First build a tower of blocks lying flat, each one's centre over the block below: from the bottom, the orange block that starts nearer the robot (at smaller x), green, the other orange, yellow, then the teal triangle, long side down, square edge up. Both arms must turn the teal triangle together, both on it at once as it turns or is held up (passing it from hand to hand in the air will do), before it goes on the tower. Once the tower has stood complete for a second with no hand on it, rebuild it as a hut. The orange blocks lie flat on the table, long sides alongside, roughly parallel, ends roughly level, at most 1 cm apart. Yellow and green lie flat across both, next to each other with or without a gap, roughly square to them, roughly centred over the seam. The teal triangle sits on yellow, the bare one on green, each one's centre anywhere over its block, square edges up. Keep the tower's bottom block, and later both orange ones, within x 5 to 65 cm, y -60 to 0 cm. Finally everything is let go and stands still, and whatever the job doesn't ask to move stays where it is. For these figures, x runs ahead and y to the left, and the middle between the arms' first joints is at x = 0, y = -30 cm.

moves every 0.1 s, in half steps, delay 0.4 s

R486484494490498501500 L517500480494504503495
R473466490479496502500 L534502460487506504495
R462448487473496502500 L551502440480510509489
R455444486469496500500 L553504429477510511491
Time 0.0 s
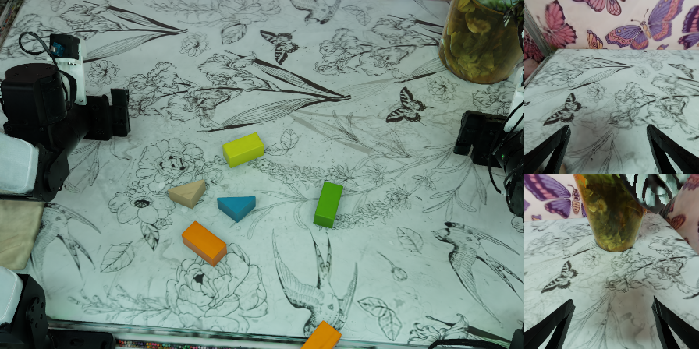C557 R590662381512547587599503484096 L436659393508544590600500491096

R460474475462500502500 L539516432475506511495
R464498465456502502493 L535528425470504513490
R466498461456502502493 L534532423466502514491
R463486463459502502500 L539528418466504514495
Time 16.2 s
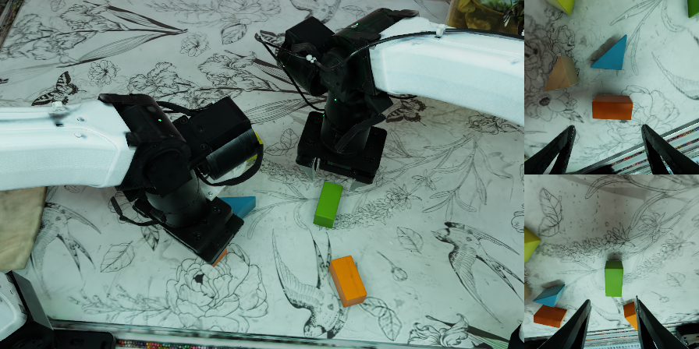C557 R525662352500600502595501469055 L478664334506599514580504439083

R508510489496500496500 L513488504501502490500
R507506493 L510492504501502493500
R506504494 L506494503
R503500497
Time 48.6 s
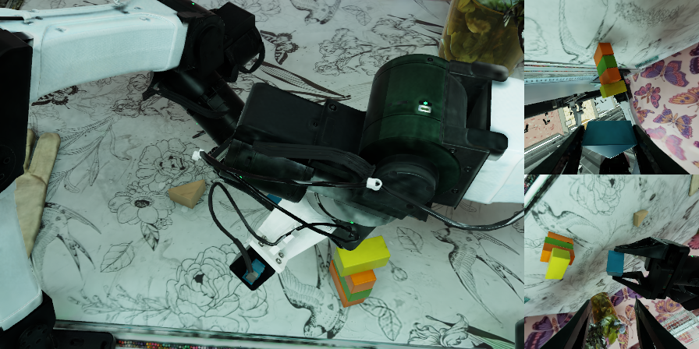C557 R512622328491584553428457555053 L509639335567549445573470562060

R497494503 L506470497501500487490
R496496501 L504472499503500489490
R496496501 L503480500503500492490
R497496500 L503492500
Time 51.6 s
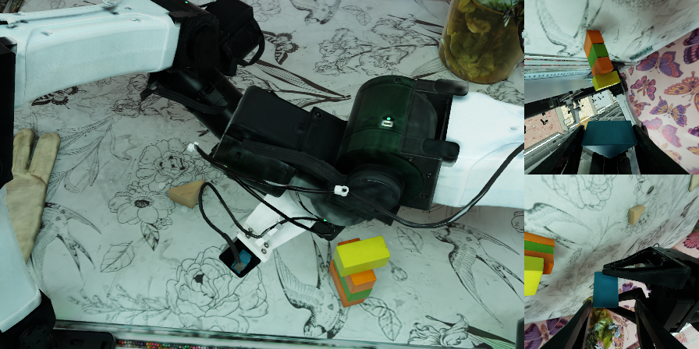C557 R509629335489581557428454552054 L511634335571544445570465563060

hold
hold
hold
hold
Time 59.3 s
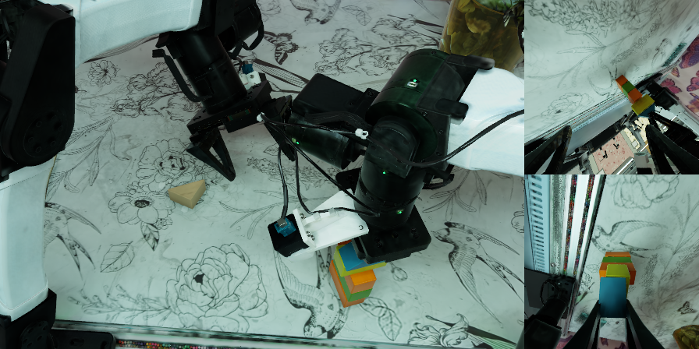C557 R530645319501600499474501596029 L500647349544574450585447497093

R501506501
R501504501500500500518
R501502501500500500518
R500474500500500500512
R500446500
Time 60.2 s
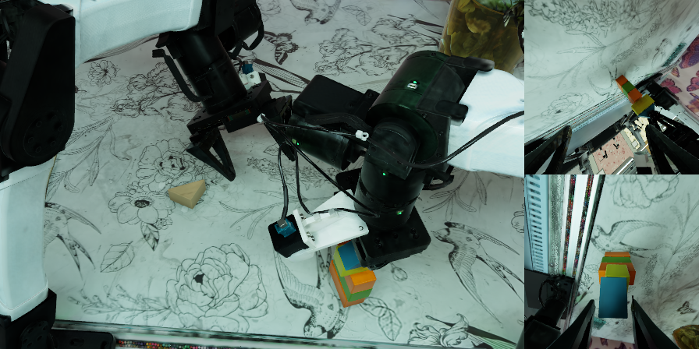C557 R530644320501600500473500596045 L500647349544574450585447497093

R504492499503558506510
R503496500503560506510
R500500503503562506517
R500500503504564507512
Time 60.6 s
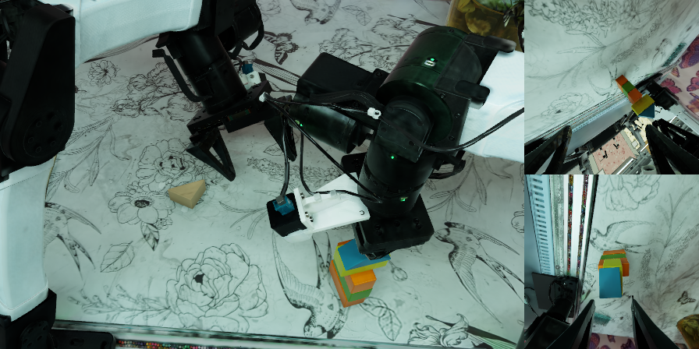C557 R530639320499600502488498599045 L500647349544574450585447497093

R499500504506564508517
R496498504506564508511
R494498506506564508517
R494498506506562508512
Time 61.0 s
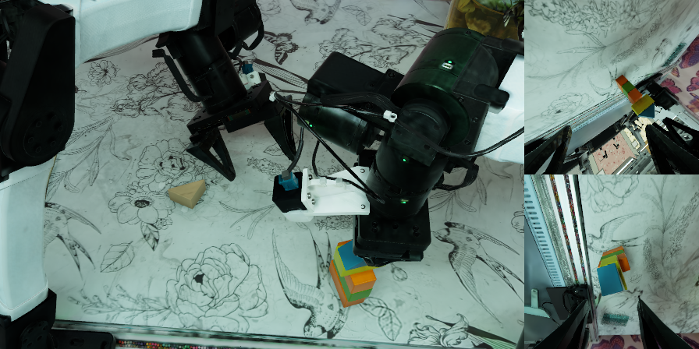C557 R531638319497600503516497599066 L500647349544574450585447497093

R494498506507562510511
R494498506509562508505
R494498506509562508500
R493498507509562508500
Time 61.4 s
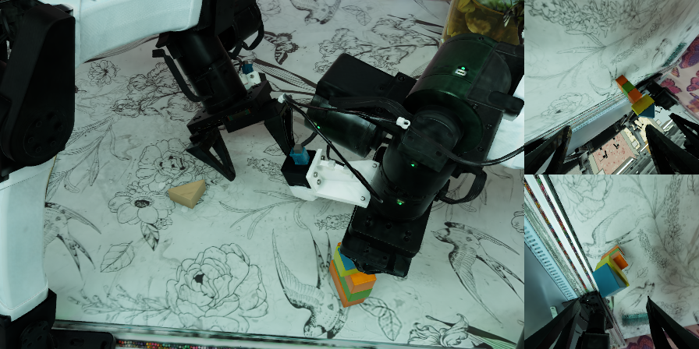C557 R531638319495600507545496589087 L500647349544574450585447497093

R493498507507562510500
R494498509509564511500
R494498509510564510500
R494498509510564510500
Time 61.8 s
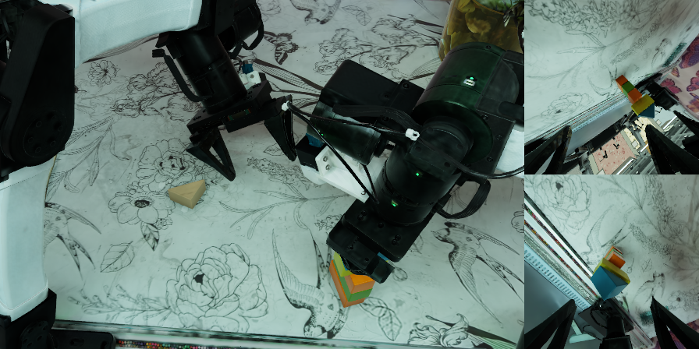C557 R532638319495599511568496573092 L500647349545574450585447497093

R494498509509562508500
R496498510509564508500
R497498508507546507500
R496498507507530504500
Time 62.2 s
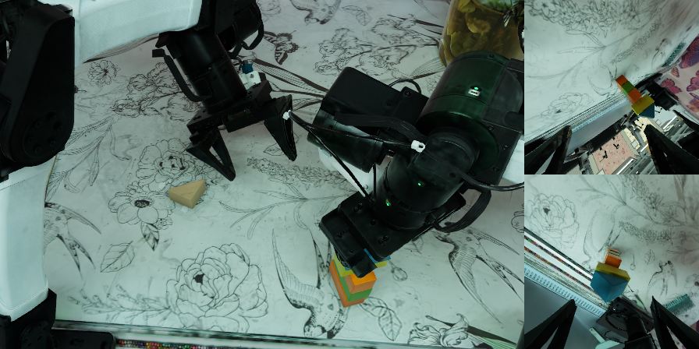C557 R531638319495599515586497551092 L500647349545574450585447497093

R496498507506516503500
R496498507507510501500
R496498507507506501500
R496498507507504501500
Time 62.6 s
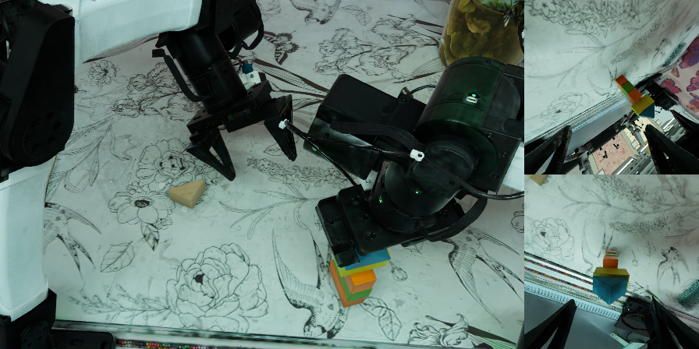C557 R531639319496598517596499529092 L500647349545574450585447497093

R497498506
R499498504
hold
hold
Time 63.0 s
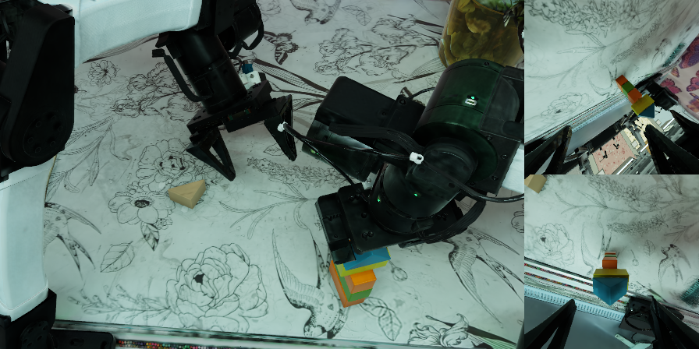C557 R531639319496598519596499526092 L500647349545574450585447497093

hold
hold
R500526500
R497546500499502499500
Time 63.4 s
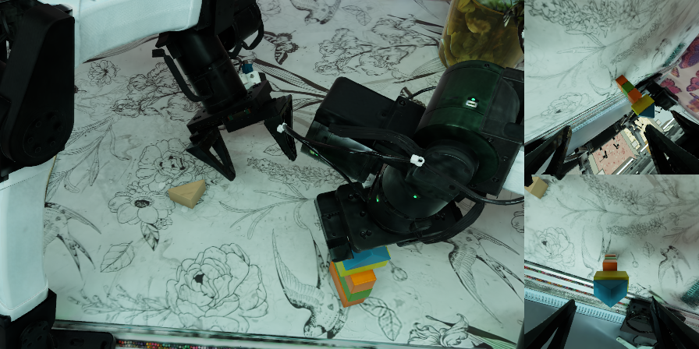C557 R531638320496598521597499525092 L500647349545574450585447497093

R497558500
R490536504
R487530507
R487528507
R493532504
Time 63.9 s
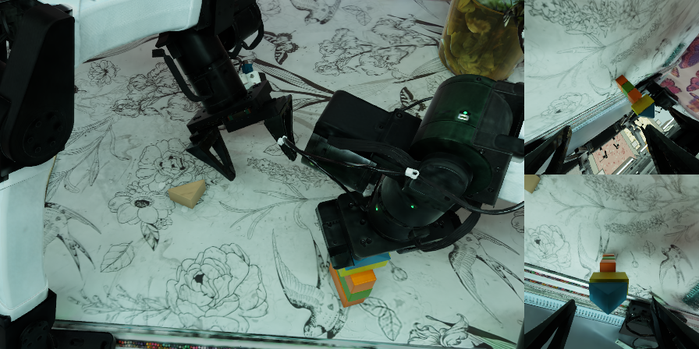C557 R532644319498598520597497525092 L500647349545574450585447497093

R494530503
R493520504
R493518504
R494520503
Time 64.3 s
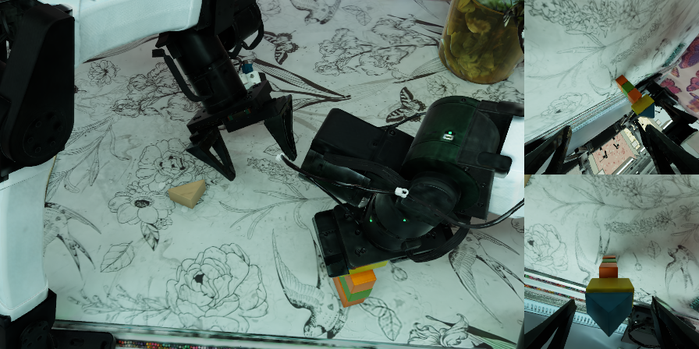C557 R531648320497598520597498524092 L500647349545574450585447497093

R496524501
R497524503
R496518501
R496514501
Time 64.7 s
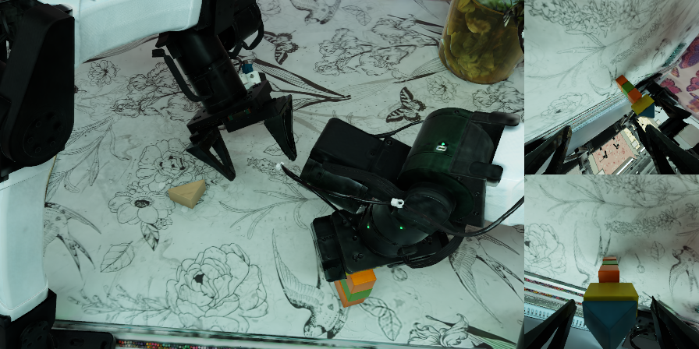C557 R531651320496598521597499524092 L500647349545574450585447497093

R497510503
R499508501
R500508500
R500508500
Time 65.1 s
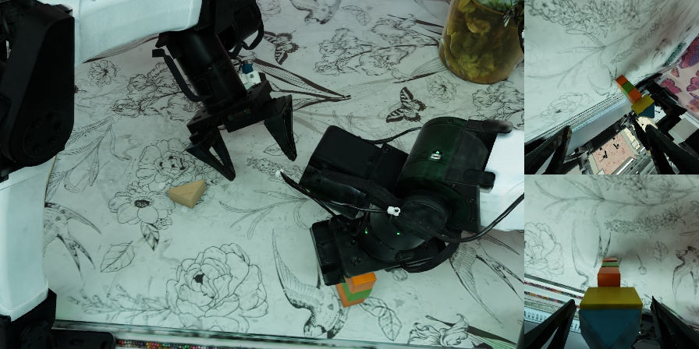C557 R531653320496598521597499524092 L500647349545574450585447497093

R500506500
hold
hold
hold
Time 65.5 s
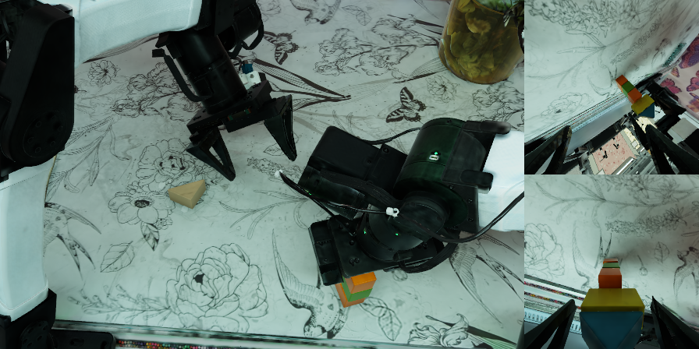C557 R530654320496598521597499524092 L500647349545574450585447497093

hold
R500500500499500501471
R500500500499500501471
R500500500499500501460
R500500500499500501460
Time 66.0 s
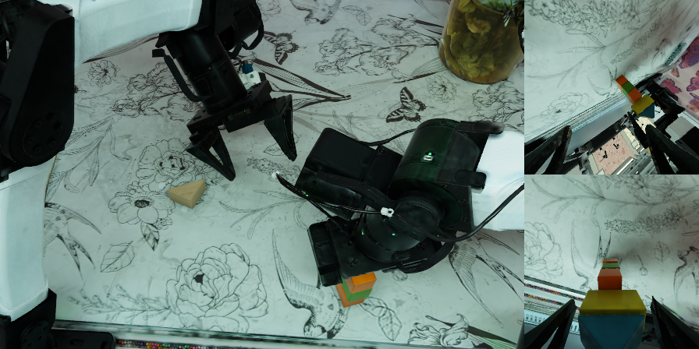C557 R530654320497598521597498524092 L500647349545574450585447497093

R501484499500500500460 L511500489513510499500
R500468497500500500460 L524500476524520496500
R518462507500500500460 L532500467535530496500
R534460520 L532504467541534496500
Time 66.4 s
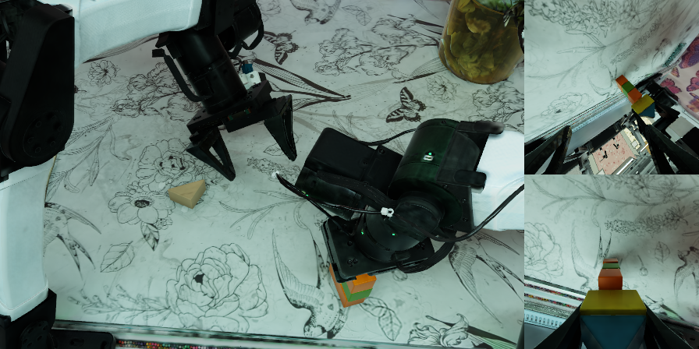C557 R530654320497598521597498524060 L500647349545574450585447497093

R557470528 L530512476545534497500
R574476534 L527516481545532497500
R555486518499494501490 L518518496537524497500
R559498514497490500490 L518516498537522497500
